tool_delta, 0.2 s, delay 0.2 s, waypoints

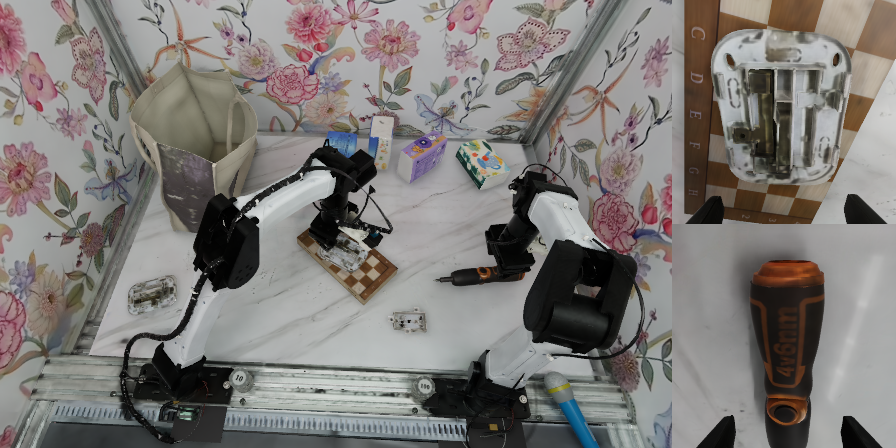R 376 780 411, 1 100 -1, 10 -1 -99, 61. L -2 774 479, -1 100 0, -52 -1 -86, 68. Camera 859, 0 83 55, 100 0 0

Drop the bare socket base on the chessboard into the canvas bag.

R500500500500499499501 L503495512501500500501
